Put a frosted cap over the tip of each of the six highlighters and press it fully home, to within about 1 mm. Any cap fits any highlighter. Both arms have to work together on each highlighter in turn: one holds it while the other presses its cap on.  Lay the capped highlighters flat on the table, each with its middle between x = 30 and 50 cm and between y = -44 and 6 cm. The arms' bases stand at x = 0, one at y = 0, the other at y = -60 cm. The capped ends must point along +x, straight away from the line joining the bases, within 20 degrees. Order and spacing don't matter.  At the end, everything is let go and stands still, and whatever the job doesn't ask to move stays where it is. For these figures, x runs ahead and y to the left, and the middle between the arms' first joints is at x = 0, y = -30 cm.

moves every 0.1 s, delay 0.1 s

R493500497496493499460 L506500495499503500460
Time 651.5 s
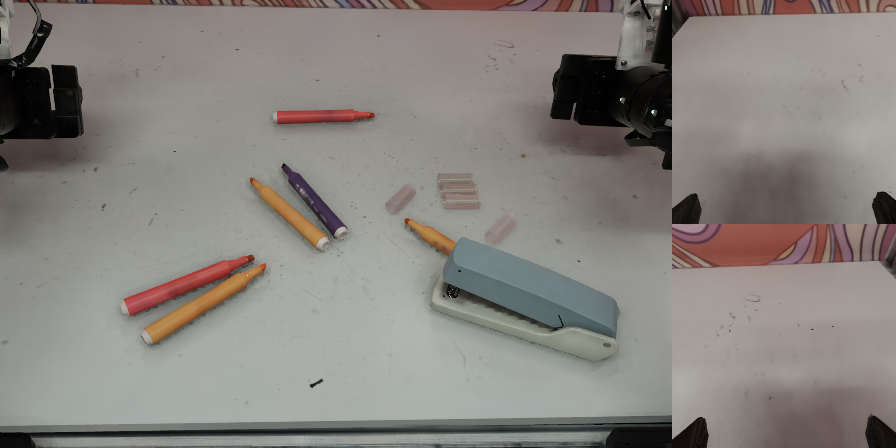C546 R578584393506539592600500494092 L423585381488546588599505511092

R487500494493485499460 L511499490497507500460
R480498492490479498463 L515499485496510501460
R478493493491475497484 L519496483496512501478
R475492494490473497491 L522498482495514501487
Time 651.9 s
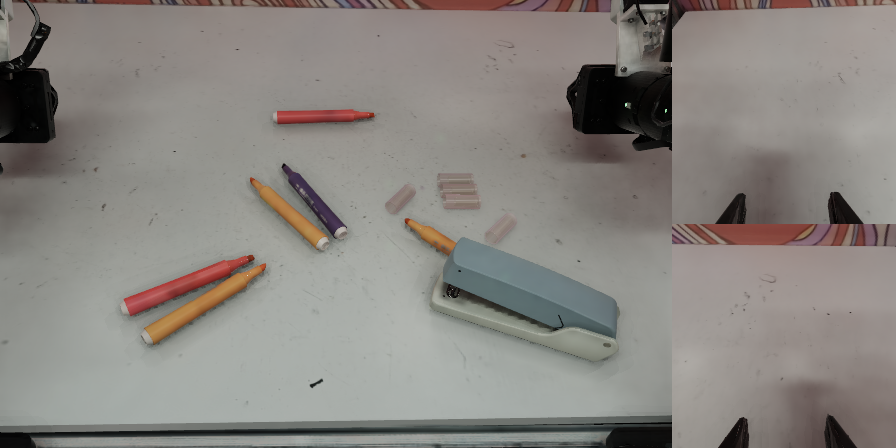C546 R575586390494547588600499508037 L424584378491548587600506507033

R474494493490472496500 L524501481494516501500
R473496491489472495500 L524503480493516501500
R473496489489472495500 L525504479493516501500
R473496488489472494500 L526504479493516502500
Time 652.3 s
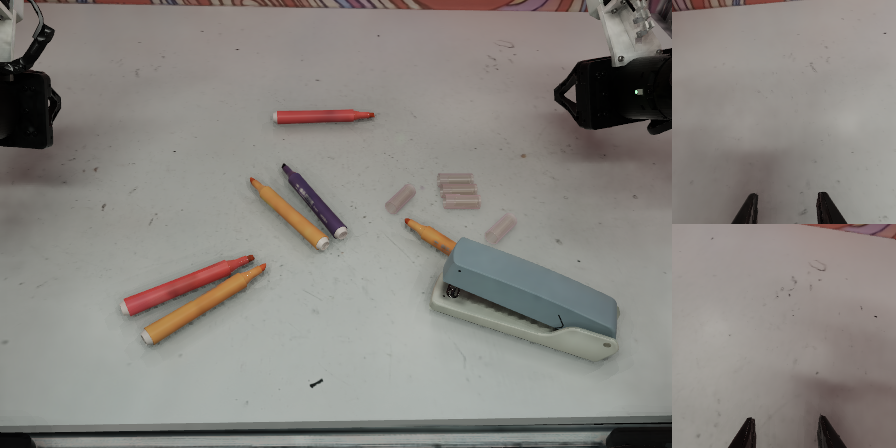C546 R569585389477556580596497529037 L429583374499551586600507497031

R475495487490472493500 L525505479493516502500
R475495485490472493500 L524505478493516502500
R475495484491472492500 L524505478494516502500
R474496483491471492500 L524504477494516502500
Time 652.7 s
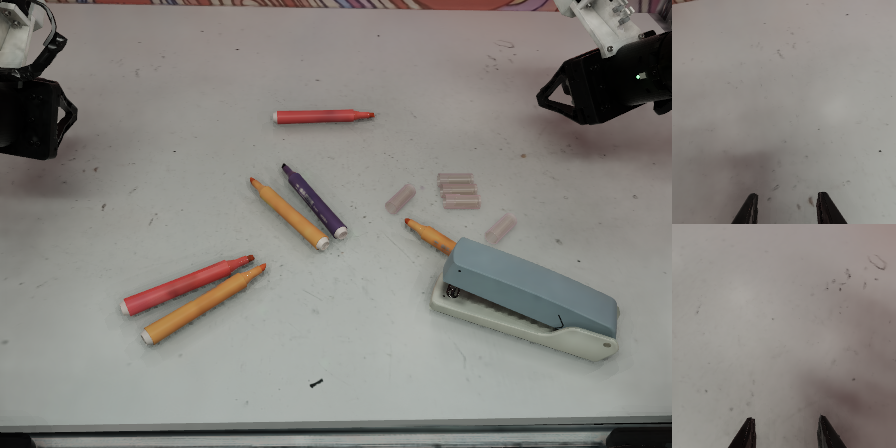C546 R563585386463566565584494555037 L435583369510556582598508483031

R473499482490471491500 L524504478494516502500
R472502481490471491500 L524504478493516502500
R473505480489471491500 L524504478493516502500
R475505478489472490500 L524503478494516503500
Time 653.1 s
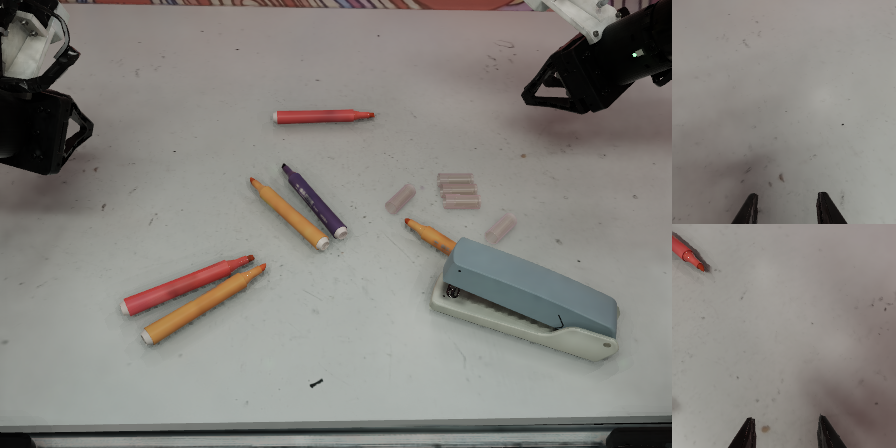C546 R556583384455574550566489574037 L441584363518561577595509471031

R475503478490472490500 L523499480495516502500
R476502478491472489500 L523497481496516502500
R477503478492473489500 L523496482496516502500
R480503478493473488500 L524494482497516502500
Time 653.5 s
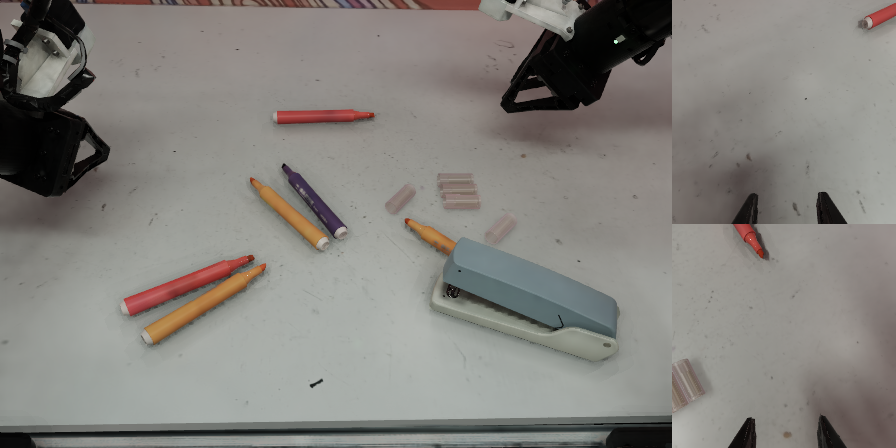C546 R549583381453581534543488590037 L447585357526566571591509459031

R482504478493474487500 L524492483497516502500
R483503479494474486500 L523491483497515502500
R483503479495474485500 L523491483497515502500
R484503479496475485500 L523492483497515502500
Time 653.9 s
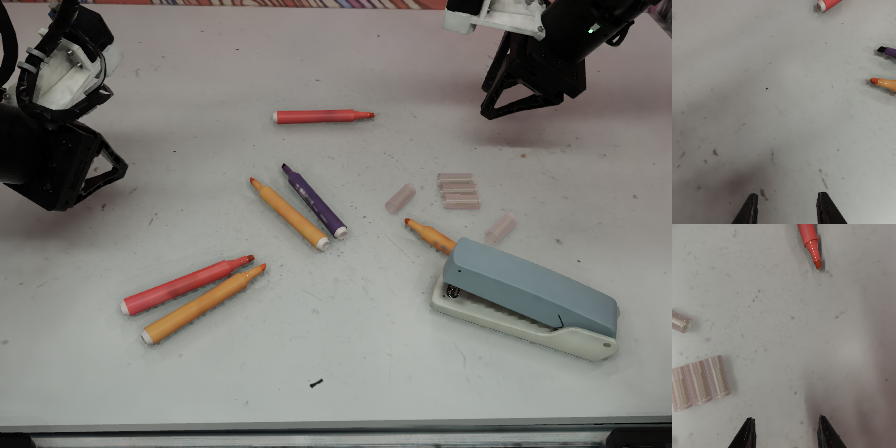C546 R542583378456587521517485597037 L453584352532570564584510447031

R485503479497475485500 L522492482498515502500
R486503480498475485500 L522492482498515503500
R487503480498475484500 L522492482498515503500
R487503481499475484500 L522491483498515503500
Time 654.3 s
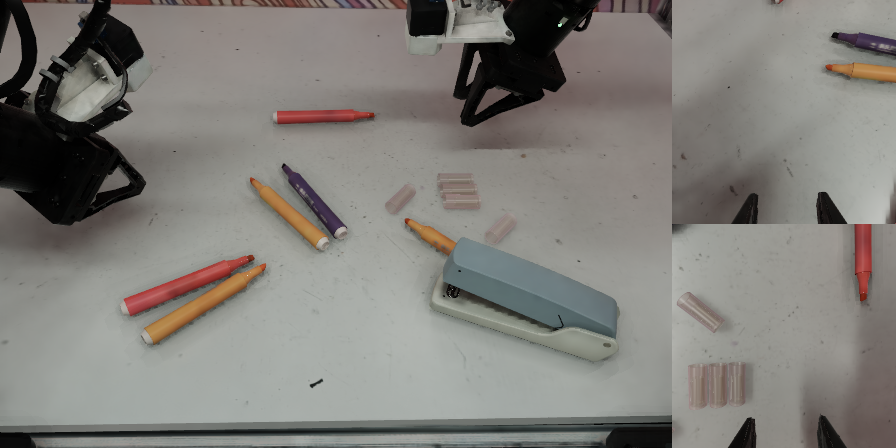C546 R535583374464592513490482598037 L459584346537573557576511436031

R487502481500475485500 L520492484498514503500
R488502482501475485500 L519492483498514503500
R489502482502476485500 L519492483498513503500
R488502483504476485500 L519492483498513503500
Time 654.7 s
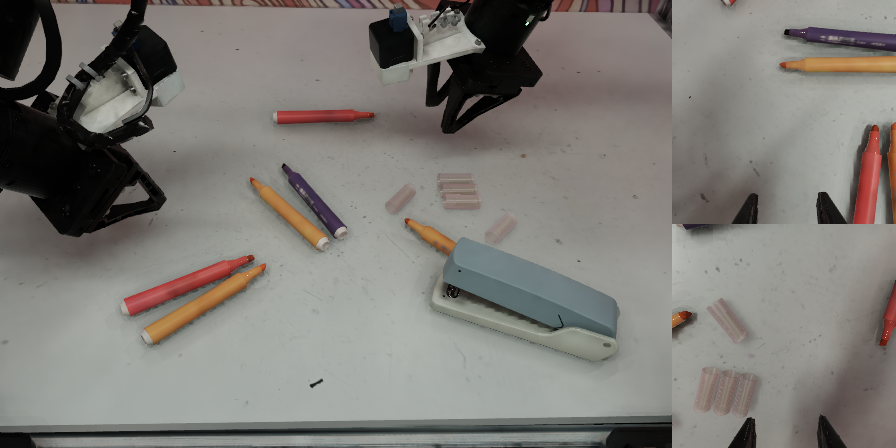C546 R530583371472595510467480592037 L464584342541576550568511428031

R488502484504476486500 L519493483498513503500
R488501485505475486500 L517495484498512504500
R489500487506476487500 L515497485498511505500
R489502487506476487500 L509504489496508506500
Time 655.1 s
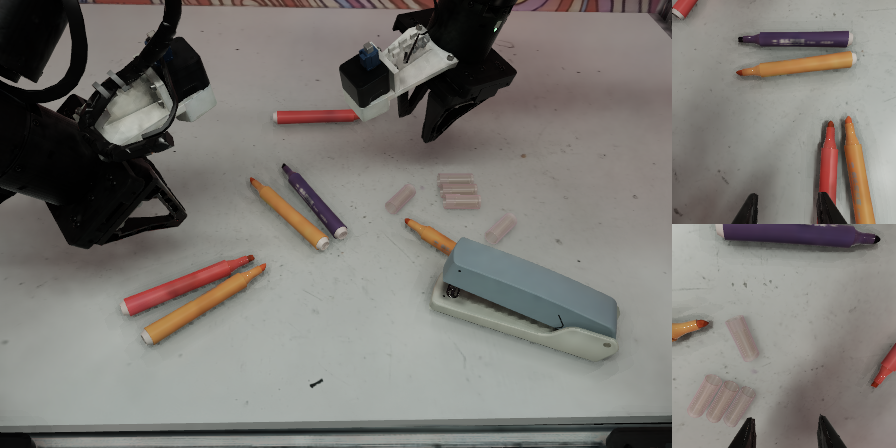C546 R523583367480597512443478579037 L470583336545578543558511419031

R490503488506477488500 L504509493495505506500
R495503492504484491500 L500508497496502505500
R501508495501490492500 L500505498497502504500
R505512496498495493500 L501501499498502502500
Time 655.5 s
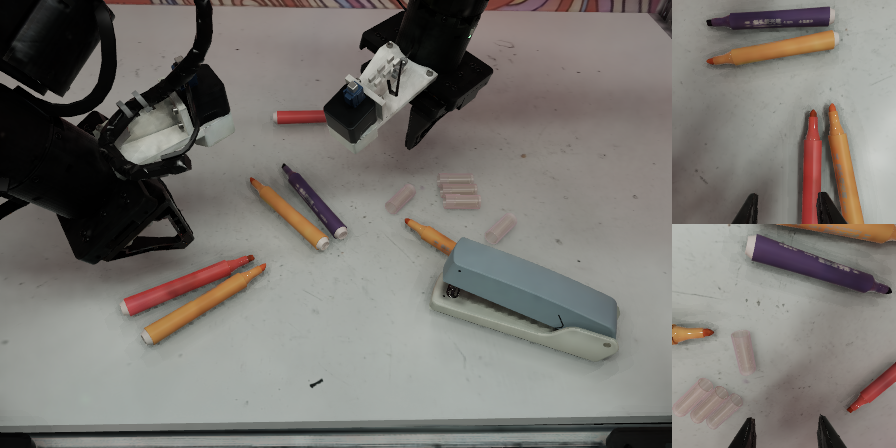C546 R519583364485597516426478563037 L470587334542583537554510416031

R506515494496497493500 L502501499498502502500
R506516493495498494500 L502501499498502502500
R505515492495498494500 L502500500
R505515492495498494500 L502500500
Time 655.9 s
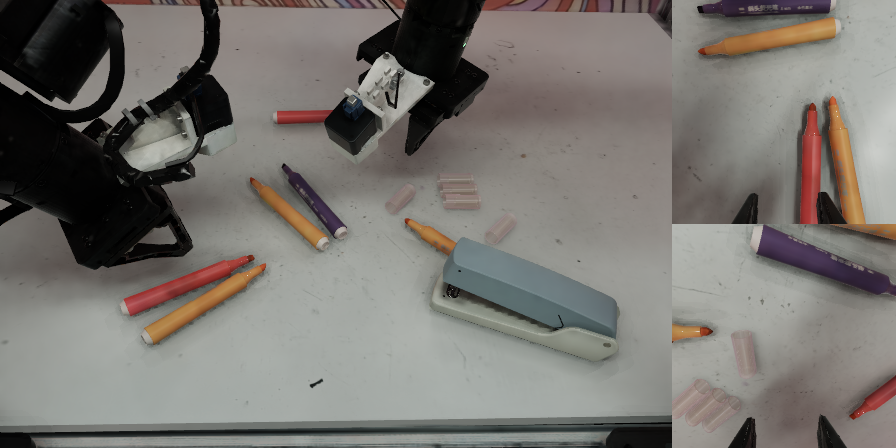C546 R519586365487598515425480563037 L470589333540585534554509416031

R505515491494498494500 L502500500499502501500
R505513491494498495500 L502500500
R505509491495498495500 L502499500
R505506492496498496500 L503497500
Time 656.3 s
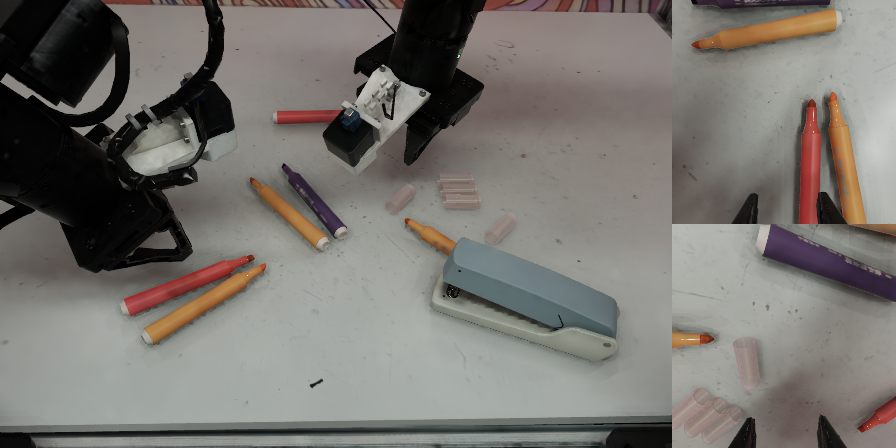C546 R519589364489599513424483563037 L470590333539586533554508416031

R505505492496498496500 L503496501
R505505492496498496500 L503496501
R504505492496498496500 L503496501
R504504492496499497500 L503496500
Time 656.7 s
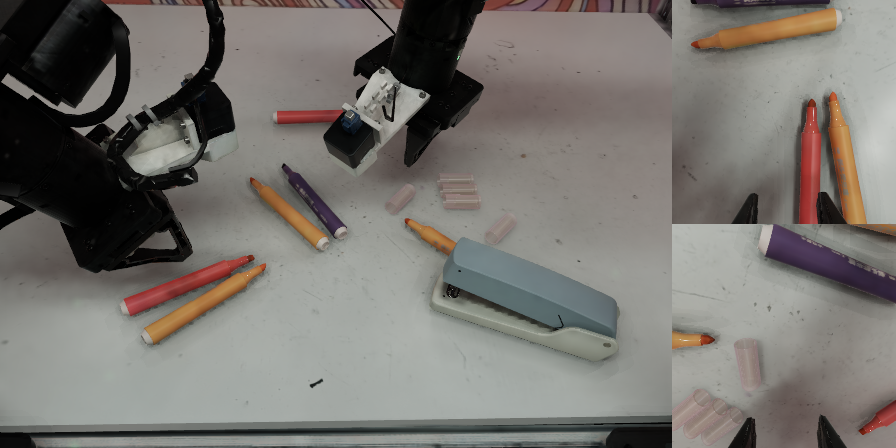C546 R519590364490599513423484562037 L470590333539586533553508416031

R504502494497499497500 L502497500
R503500497
R501499499
hold
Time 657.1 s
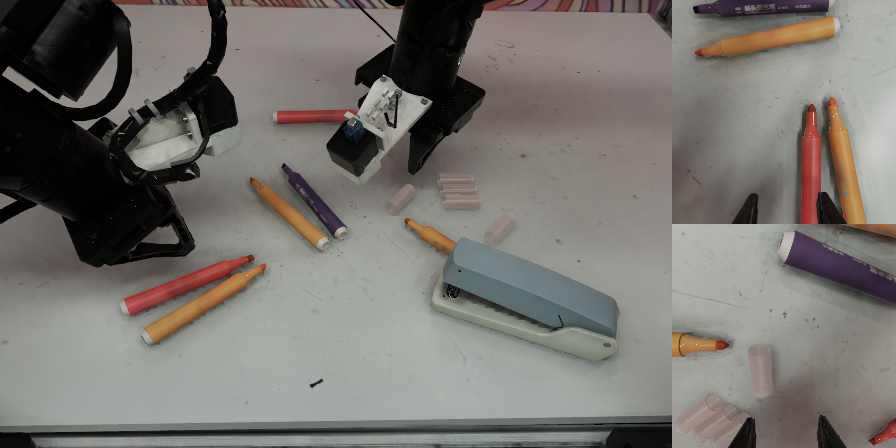C546 R520591362492599510422488562037 L471589334539586533552509415031

R499498501
R499498501
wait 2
R500505499499500499500 L501507496496501502500
R501512496497500498500 L501514493493501504500
